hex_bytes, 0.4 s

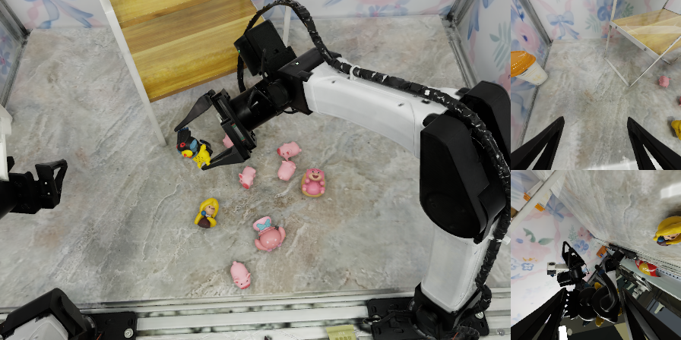R -101 522 306, -84 38 -38, 54 60 -60, 72. L -364 530 274, 7 58 81, 100 0 -8, 90. Camera 701, 0 89 45, 100 0 0

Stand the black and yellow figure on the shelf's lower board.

8097F77FF7F080880B41B8BFA557E682F927524208
